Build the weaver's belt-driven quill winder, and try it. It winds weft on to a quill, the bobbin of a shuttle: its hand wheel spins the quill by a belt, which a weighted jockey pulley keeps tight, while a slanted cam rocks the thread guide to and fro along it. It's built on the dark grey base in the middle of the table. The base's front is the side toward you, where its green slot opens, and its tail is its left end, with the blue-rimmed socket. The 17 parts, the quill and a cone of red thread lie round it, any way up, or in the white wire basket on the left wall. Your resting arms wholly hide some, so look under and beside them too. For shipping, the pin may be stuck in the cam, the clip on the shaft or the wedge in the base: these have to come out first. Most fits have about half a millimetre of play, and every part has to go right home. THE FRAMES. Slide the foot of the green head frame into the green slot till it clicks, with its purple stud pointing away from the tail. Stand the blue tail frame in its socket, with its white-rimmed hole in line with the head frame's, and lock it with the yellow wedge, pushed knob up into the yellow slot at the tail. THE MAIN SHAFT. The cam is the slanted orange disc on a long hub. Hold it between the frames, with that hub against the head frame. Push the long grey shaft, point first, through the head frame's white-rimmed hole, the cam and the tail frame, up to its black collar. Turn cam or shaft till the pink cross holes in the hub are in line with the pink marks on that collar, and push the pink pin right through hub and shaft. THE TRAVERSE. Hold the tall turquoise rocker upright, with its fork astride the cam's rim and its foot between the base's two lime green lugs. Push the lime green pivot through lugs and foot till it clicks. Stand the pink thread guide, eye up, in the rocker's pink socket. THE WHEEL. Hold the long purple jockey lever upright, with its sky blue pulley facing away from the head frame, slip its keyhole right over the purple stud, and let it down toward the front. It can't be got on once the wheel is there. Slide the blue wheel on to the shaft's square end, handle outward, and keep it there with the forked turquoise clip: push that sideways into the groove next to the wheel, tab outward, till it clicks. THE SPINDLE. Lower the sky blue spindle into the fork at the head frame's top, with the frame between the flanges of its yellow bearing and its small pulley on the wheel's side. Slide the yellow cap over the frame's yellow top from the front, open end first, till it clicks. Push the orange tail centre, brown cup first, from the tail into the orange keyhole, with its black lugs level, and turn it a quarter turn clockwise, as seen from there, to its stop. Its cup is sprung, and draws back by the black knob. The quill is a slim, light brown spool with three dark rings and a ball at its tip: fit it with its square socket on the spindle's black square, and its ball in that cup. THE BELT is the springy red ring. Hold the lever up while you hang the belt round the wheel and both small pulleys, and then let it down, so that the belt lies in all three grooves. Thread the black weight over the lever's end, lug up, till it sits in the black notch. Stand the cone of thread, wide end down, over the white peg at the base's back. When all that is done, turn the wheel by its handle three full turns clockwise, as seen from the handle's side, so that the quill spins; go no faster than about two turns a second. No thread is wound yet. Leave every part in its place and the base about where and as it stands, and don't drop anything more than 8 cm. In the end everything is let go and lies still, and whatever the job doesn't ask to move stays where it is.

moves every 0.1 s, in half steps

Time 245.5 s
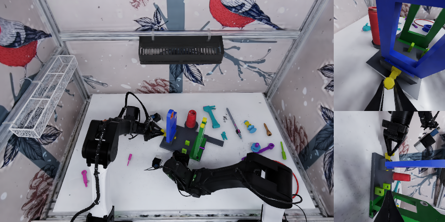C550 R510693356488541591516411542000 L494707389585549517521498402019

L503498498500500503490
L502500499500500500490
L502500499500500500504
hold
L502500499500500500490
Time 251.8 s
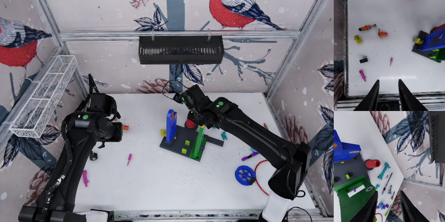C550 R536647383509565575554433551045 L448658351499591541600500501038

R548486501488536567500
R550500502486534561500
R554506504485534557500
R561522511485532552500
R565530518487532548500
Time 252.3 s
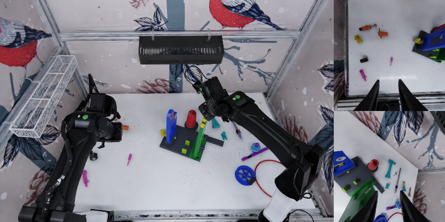C550 R547650386504573568583460539045 L448658351499591541600500501038

R565546526486528541500
R564554534490524536500
R569570538490518530500
R577586542491514527500
R588598539489514526500
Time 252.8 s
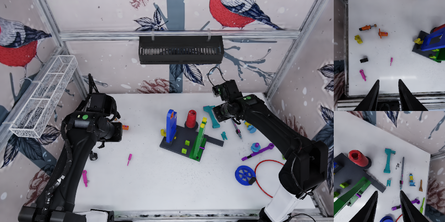C550 R565668391503582557594478526045 L448657351499591541600500501038

R594604537491512525500
R595612528491510525500
R596622520490508523500
R590616506493506523500
R584604501495504524500
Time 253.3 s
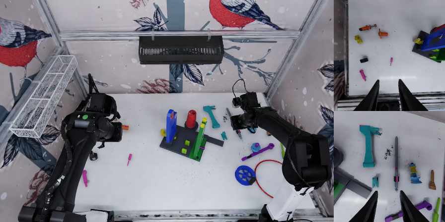C550 R589693392500588547599492514045 L448657351499591541600500501038

R561582501500502520500
R545566506503500518500
R521552514507496512500
R503544520506494508500
R497526520505494506500
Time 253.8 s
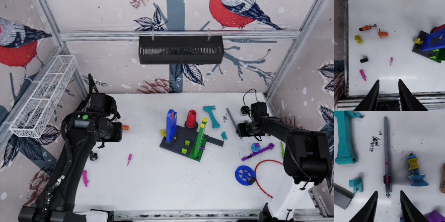C550 R598706391495589546600500510045 L448657351499591541600500501038

R498514514505494504500
R499502508505494504500
R499500506504496502500
hold
hold
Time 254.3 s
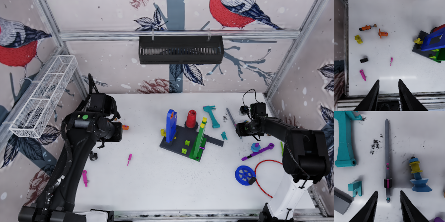C550 R597706393494588548599501511045 L448657351499591541600500501038

R499504498
R499504498
hold
hold
hold
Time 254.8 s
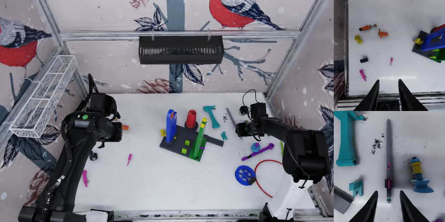C550 R597707393493588548599501512045 L448657351499591541600500501038

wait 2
R498512504498498501500
R497522510
R495528514
R495524516501498502500
R493512518
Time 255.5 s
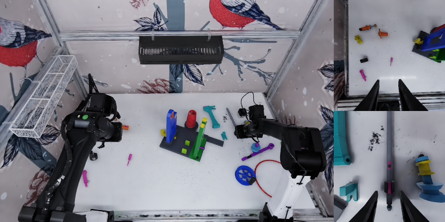C550 R596712393492589545599503513045 L448657351499591541600500501038

R492504519506498501500
R493504520
R495508519
R496510518
R496504518
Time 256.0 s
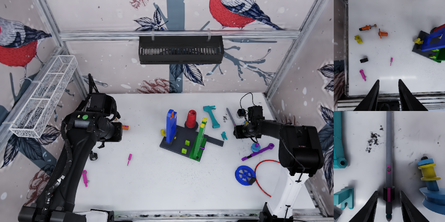C550 R596715395492588547599502513045 L448657351499591541600500501038

R497500515503500500469
R496502511500500500469
R495500506498500501483
R494500505498498501495
R494502505498498501495
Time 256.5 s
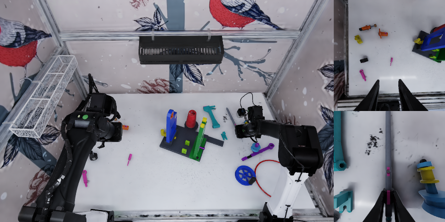C550 R597715396492587548599502513020 L448657351499591541600500501038

R494502505498498501495
R495502504498500501505
R494502499
R496502498
R498502497
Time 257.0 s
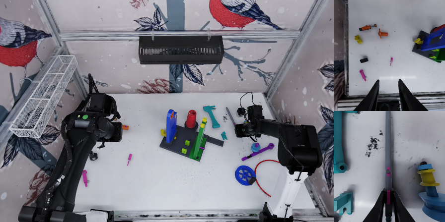C550 R596715397491587548599502513020 L448657351499591541600500501038

R498502497
R498502497
R498502497
R498502497
R498500497
R498502497
hold
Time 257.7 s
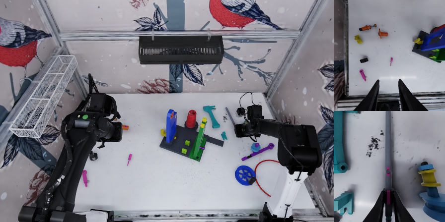C550 R596715397491587548599502513020 L448657351499591541600500501038

hold
R500486497
R502472496
R502450496
R503428498
R504420499
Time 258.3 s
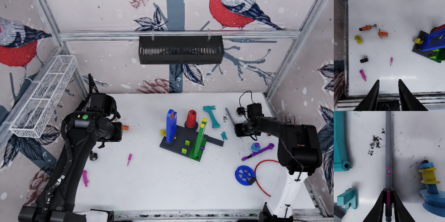C550 R595713396491590543599504513020 L448657351499591541600500501038

R505414504506500498500
R505422514512500499500
R506432518516500498500
R506440521519500498500
R507444522519500498500
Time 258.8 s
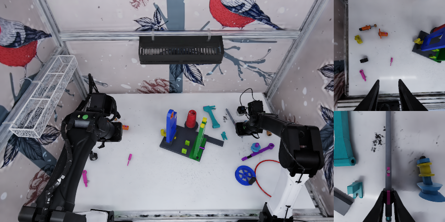C550 R595710394491592539599504513020 L448657351499591541600500501038

R505444524519500498500
R507442525520500497500
R505448524519500498500
R506462521514500499500
R505482516509500498500
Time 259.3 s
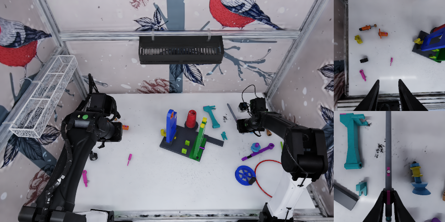C550 R595703395491589545599503514020 L448657351499591541600500501038

R504496512
R505502506
R504502505
R504504505
R504504502
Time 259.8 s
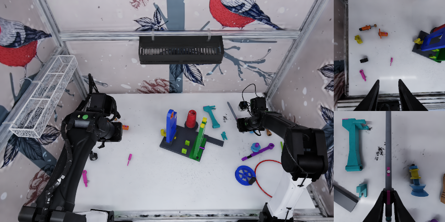C550 R595702397491588547599503514020 L448657351499591541600500501038

R503506500
R502508499
R500508497
R500508497
R500508497
R500508497
R500506497 L498502524508498501493
R500506497 L497504548516498501493
R499506498 L497506588530498500500
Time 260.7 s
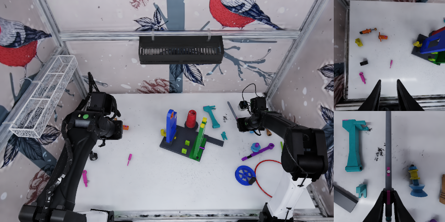C550 R596702397491588547599502514020 L448657355500589545600500501031

R499506498 L496512619537496499500
R499504498 L492510647550496499500
R502502499 L489500670561494501500
L483488672571494501500
L482476670577494502500
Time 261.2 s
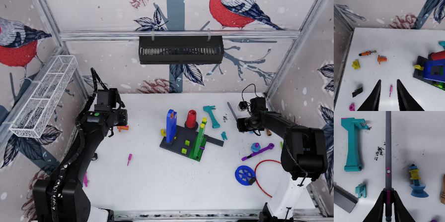C550 R596703397491588547599502514020 L448662381500573568600498502031

L474468654580492502500
L472462640581492503500
L471466616579490505500
L467470598578490506500
L466494567570490506500
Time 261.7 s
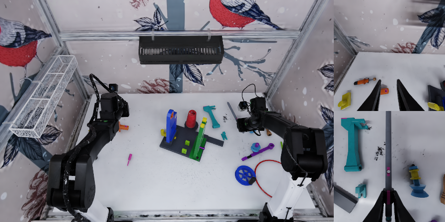C550 R596703397491588547599502514020 L445665404497542591600498505031

L464512545565488506500
L466548508550488507500
L469572483540488507500
L472590451528490506500
L473596432519490505500
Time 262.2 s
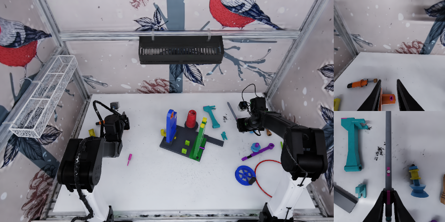C550 R596703397491588547599502514020 L441687402492528596600500509031

L477586421512490506500
L479574417508492507500
L481550436506492505500
L483534452506494505500
L483514485510494503500
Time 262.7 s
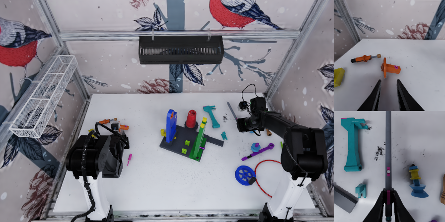C550 R596703397491588547599502514020 L439705388489531595599503511031

L484506505510496503500
L483498508507496502500
L488492507507496502500
L491488502506496501500
L493492500
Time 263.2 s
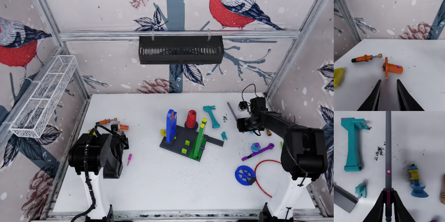C550 R596703397491588547599502514020 L438706389488529595599503512031

L492494499
L493494498
L493494498
L493498498
L495500496
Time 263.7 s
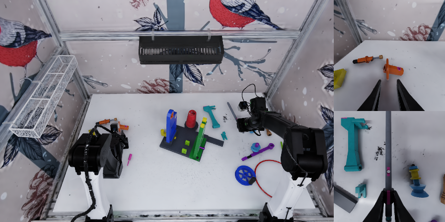C550 R596703397491588547599502514020 L437705390487527595599504513031

L498502497
L499504496
L500504497
L500506497
L500506497
L500504497
L500504497
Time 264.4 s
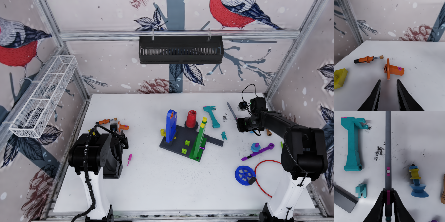C550 R596703397491588547599502514020 L437705390486527595599504513031

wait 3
L499506508
L497510520
L496512528
L497506532
L498502530
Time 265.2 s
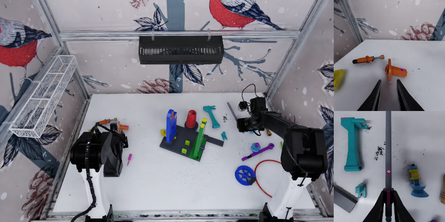C550 R596703397491588547599502514020 L436707392485527595599504514031

L501502524500500500500
L500506523
L503508523
L503510523
L502508519
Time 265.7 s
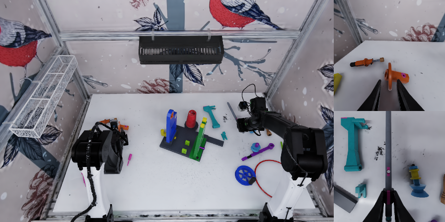C550 R596703397491588547599502514020 L435707396485527595599504515031

L503506513498502501469
L502506509498502501469
L502506506498502501489
L502504506498502501495
L502504506498502501495
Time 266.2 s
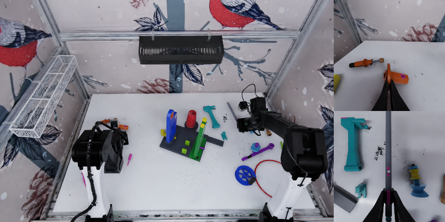C550 R596703397491588547599502514020 L435707397485527595599504515005

L502504506498502501495
L502504503
L501506502
L500506500
L500506500
L500504497
L500504497
L500504497
L500504497
L500504497
L500504497
L500504497
L502504499
L500504497
L503490498
L504476499
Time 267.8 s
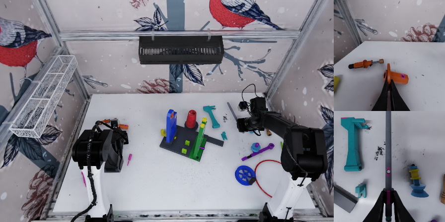C550 R596703397491588547599502514020 L435707397485527595599504514005

L503454498
L503434498
L504422499
L505416504509500498495
L506434505509500498495
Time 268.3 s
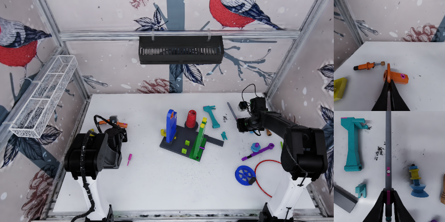C550 R596703397491588547599502514020 L435701396485532593599506514005

L506452505510500497495
L506458508512500499495
L506456511516500498495
L507450512519500498495
L505448514519500498495
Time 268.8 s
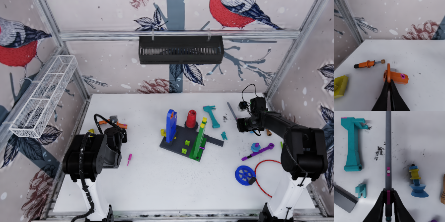C550 R596703397491588547599502514020 L435702395484535592599506514005

L503448513519500498495
L501452512517500499495
L503462510514500499495
L500478507509500498495
L501492504
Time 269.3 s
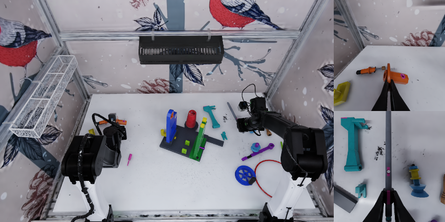C550 R596703397491588547599502514020 L435696397484528595599505515005

hold
hold
hold
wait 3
R514484489502492499500 L519490498501502504495
R529468478502484499500 L538476496505504509495
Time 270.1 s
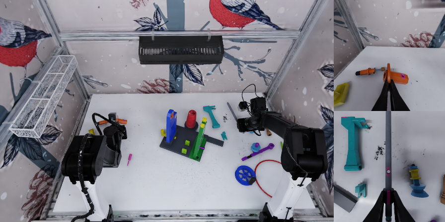C550 R596703396491588546599502516020 L437695397486527595599504514005

R542438450502466496500 L571450488512508516495
R548408428505452494500 L587432479517510522495
R522386400510426493500 L602418459524510527495
R491388380508408494500 L607412446525506529495
R447414369500394497500 L606410428528504529495
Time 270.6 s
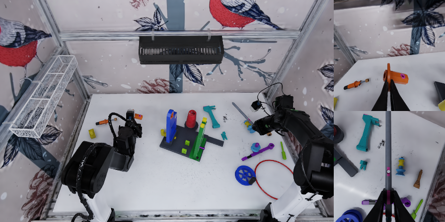C550 R606686383481587545589496545020 L461678392497510599599514502005

R415438363494388499500 L602406419529502528495
R403456373491394505500 L588412405528498524495
R403462378490404507500 L578416397526496521495
R413466403492424509500 L563428391521496511495
R423468420495440509500 L550436391518494507495
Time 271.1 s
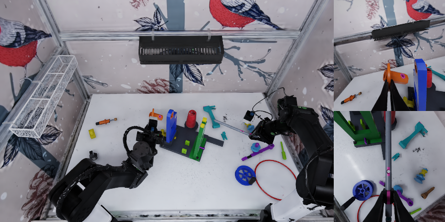C550 R593678366461589525552498586020 L485657373507488599598521496005

R446476446496462508500 L543452391511498489495
R465482461496478508500 L544464390506502475495
R476486473496488508500 L548480395495510451495
R480488477498494507500 L552490400488518431495
R483488481498496507500 L550504411480522415495
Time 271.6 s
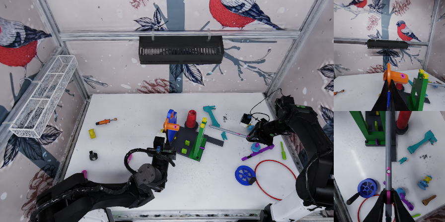C550 R589677363458588521542498591020 L501645349515480597598492483005

R483490481498496507500 L552510423474524404495
R484490482498496507500 L551512428468526396495
R487496487496496505500 L555510430467526392495
R493500490 L558516428463528392495
R496502495 L561522425458528396495
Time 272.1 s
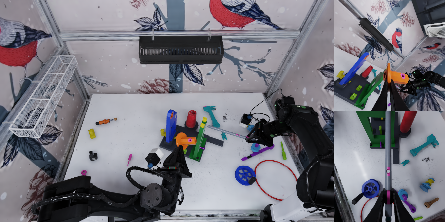C550 R587675361455587519540500592020 L514642331525484595564429471005

L573530431459522410495
L586538439460516428495
L607568481474498479495
L615590518485484524495
L611616566498474570495
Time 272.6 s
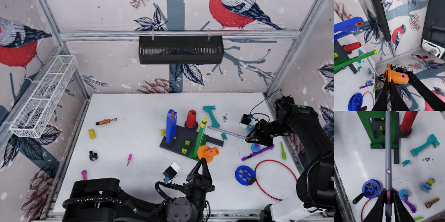C550 R587675361455587519540501592020 L534646323527491596533407482005

L602630596506468599495
L579644616506468616495
L567652620503472626495
L549658616499476627495
L538658612495480622495
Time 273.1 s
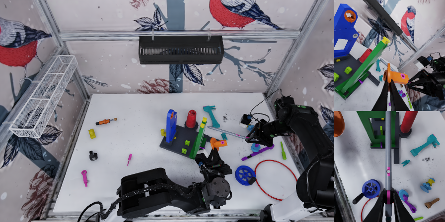C550 R587675361455587519540501592020 L548669346508499600580440493005

L524650597492486612495
L515642585490488601495
L506618564491492583495
L502600549490496569495
L499578528491498550495
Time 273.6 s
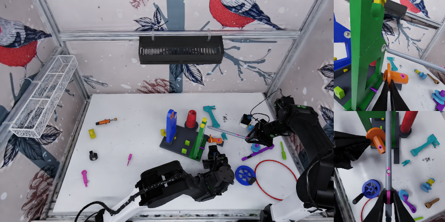C550 R587675361455587519540501592020 L550687361499503600598478502005

L498560514492500539495
L498550507493502530495
L496548505492502526495
L496548505493502523495
L495548504493500523495
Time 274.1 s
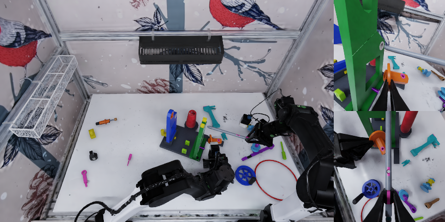C550 R587675361455587519540501592020 L551689362499504600599485501005

L495544504495500519495
L495534504497500515495
L497516502498500507495
hold
L497496500
